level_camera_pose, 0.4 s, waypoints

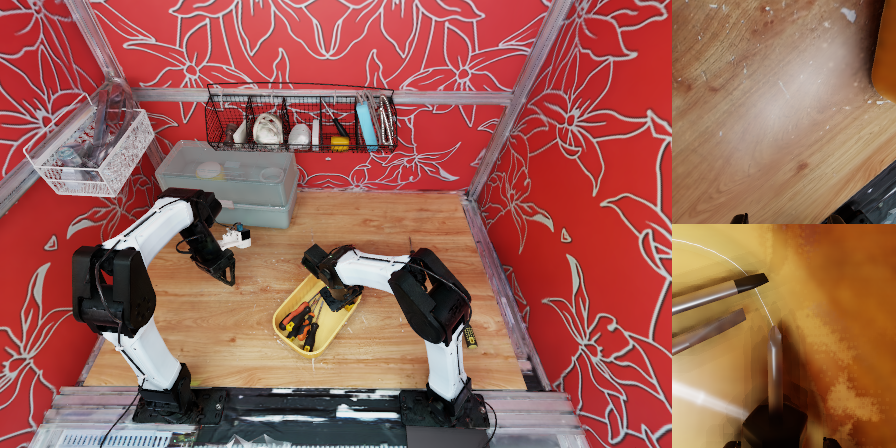R 36 824 437, 14 96 24, 81 -25 53, 36. L -277 715 432, 27 94 -22, 76 -34 -56, 35. Camera 850, 1 75 66, 100 -1 0
R509706359514596524581475553036 L431679358527594478576466444035

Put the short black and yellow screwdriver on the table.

R509707359514596523581476553031 L431679358527594479576466445035
